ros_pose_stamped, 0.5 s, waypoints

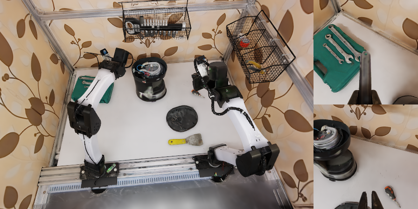R 349 -216 304, 81 31 -50, 35 -94 0, 6. L 479 209 245, 64 38 -67, 53 -85 3, 14. Camera -190 -1 956, 52 -2 -86, -8 -100 -2
right_pose: {position: {x: 0.3487, y: -0.2159, z: 0.3037}, orientation: {x: -0.851, y: -0.153, z: -0.494, w: 0.090}}
right_gripper: {position: 0.0056}
left_pose: {position: {x: 0.4787, y: 0.2092, z: 0.2446}, orientation: {x: -0.876, y: -0.259, z: -0.396, w: 0.098}}
left_gripper: {position: 0.0139}

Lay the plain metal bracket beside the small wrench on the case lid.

right_pose: {position: {x: 0.3489, y: -0.2157, z: 0.3040}, orientation: {x: -0.851, y: -0.154, z: -0.494, w: 0.090}}
right_gripper: {position: 0.0055}
left_pose: {position: {x: 0.4844, y: 0.2849, z: 0.1811}, orientation: {x: -0.819, y: -0.409, z: -0.356, w: 0.186}}
left_gripper: {position: 0.0000}
